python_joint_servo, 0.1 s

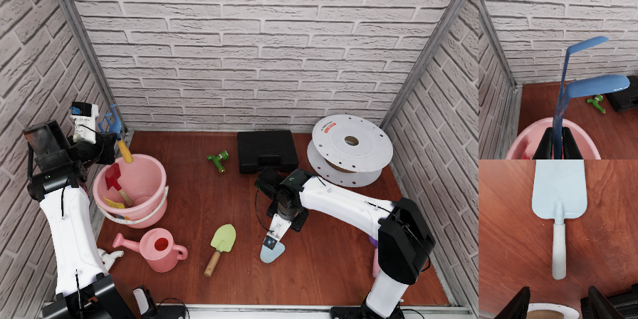R joints 46 102 79 -64 12 -103, 263 -89 107, 17 -12 -98, 54 84 -1, 56. L joints 31 72 77 -33 37 13, 367 400 364, 91 -16 -38, -15 -99 7, 9. Camera -124 69 885, 63 -1 -78, 0 -100 2
right.servo_j([0.796, 1.781, 1.378, -1.113, 0.207, -1.797])
right.gripper.move(0.056)
left.servo_j([0.535, 1.258, 1.346, -0.575, 0.649, 0.228])
left.gripper.move(0.009)

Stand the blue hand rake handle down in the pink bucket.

right.servo_j([0.794, 1.787, 1.365, -1.091, 0.204, -1.797])
right.gripper.move(0.055)
left.servo_j([0.522, 1.249, 1.327, -0.562, 0.616, 0.211])
left.gripper.move(0.000)
